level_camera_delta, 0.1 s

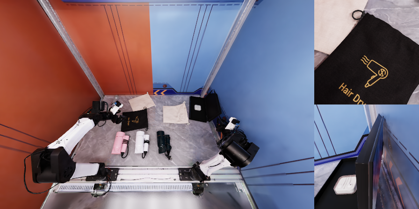R 495 653 389, 5 4 100, 97 22 -6, 37. L -279 619 422, 54 65 53, 71 -1 -70, 84. Camera 793, 0 76 65, 100 1 0

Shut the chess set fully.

R506506514498501502499 L500500500500500500501
